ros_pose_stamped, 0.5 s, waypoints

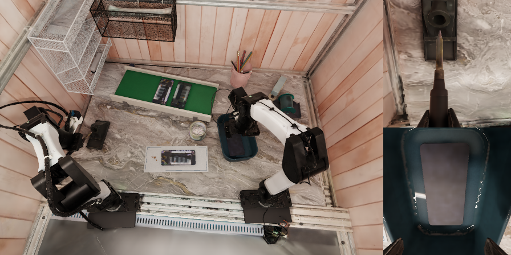R 247 -213 98, -1 0 -100, 6 -100 0, 86. L 205 438 133, 20 -4 -98, -16 -99 1, 18. Camera -151 0 942, 46 -2 -89, -3 -100 0
right_pose: {position: {x: 0.2467, y: -0.2130, z: 0.0983}, orientation: {x: 0.999, y: 0.032, z: -0.006, w: 0.001}}
right_gripper: {position: 0.0865}
left_pose: {position: {x: 0.2052, y: 0.4377, z: 0.1331}, orientation: {x: 0.991, y: -0.081, z: 0.103, w: 0.011}}
left_gripper: {position: 0.0185}

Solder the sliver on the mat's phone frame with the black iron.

right_pose: {position: {x: 0.2465, y: -0.2133, z: 0.0983}, orientation: {x: 0.999, y: 0.032, z: -0.006, w: 0.001}}
right_gripper: {position: 0.0870}
left_pose: {position: {x: 0.2286, y: 0.4365, z: 0.1155}, orientation: {x: 0.993, y: -0.063, z: 0.099, w: 0.019}}
left_gripper: {position: 0.0000}
